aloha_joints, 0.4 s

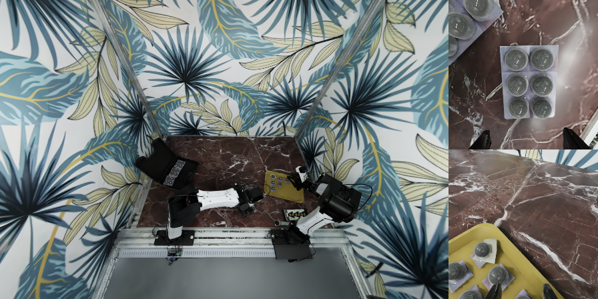R joints -40 98 38 1 -62 -55, 332 -391 72, 74 52 -43, 56 -83 -2, 34. L joints -71 107 76 -45 -3 -5, 137 -68 66, 10 -20 -97, -91 -41 0, 62. Camera -103 63 900, 62 -2 -78, -1 -100 2
[-1.232, 1.874, 1.321, -0.777, -0.044, -0.089, 0.66, -0.699, 1.709, 0.664, 0.013, -1.078, -0.967, 0.37]

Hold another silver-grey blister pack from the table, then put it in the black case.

[-1.234, 1.918, 1.357, -0.766, -0.041, -0.090, 0.66, -0.699, 1.709, 0.664, 0.013, -1.078, -0.967, 0.37]
